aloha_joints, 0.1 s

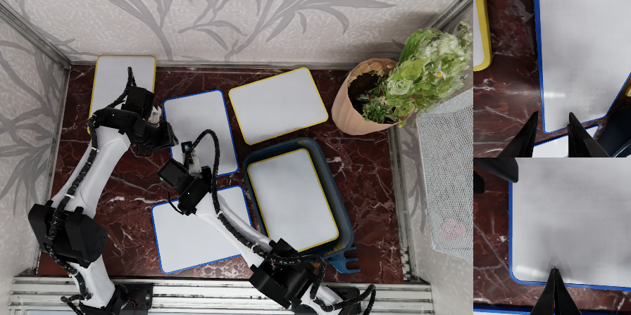R joints 52 136 109 -44 11 36, 361 91 20, 37 12 -92, 23 -97 -4, 0. L joints -11 131 112 -65 14 -26, 453 175 54, 5 -26 -96, 23 -94 26, 41. Camera 252 -37 828, 20 0 -98, 2 -100 0
[-0.191, 2.290, 1.956, -1.131, 0.243, -0.453, 0.44, 0.900, 2.370, 1.903, -0.763, 0.200, 0.630, 0.00]

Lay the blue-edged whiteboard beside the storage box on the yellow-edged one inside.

[-0.176, 2.352, 2.061, -1.181, 0.245, -0.431, 0.46, 0.865, 2.335, 1.935, -0.804, 0.198, 0.600, 0.00]
